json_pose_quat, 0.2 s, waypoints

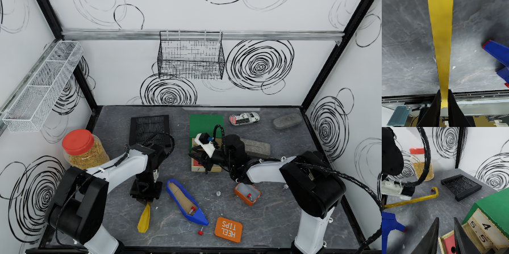R 364 42 135, 40 87 -28, 91 -42 0, 26. L 188 207 64, -23 2 -97, -14 -99 1, 13. Camera -117 58 861, 64 -1 -76, 0 -100 1
{"right": {"position": [0.364, 0.042, 0.135], "rotation": [0.324, -0.673, -0.433, -0.505], "gripper": 0.026}, "left": {"position": [0.188, 0.207, 0.064], "rotation": [0.004, -0.991, 0.069, 0.115], "gripper": 0.013}}

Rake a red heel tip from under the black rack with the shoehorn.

{"right": {"position": [0.364, 0.042, 0.134]}, "left": {"position": [0.164, 0.224, 0.096], "rotation": [0.018, -0.986, 0.055, 0.155], "gripper": 0.000}}
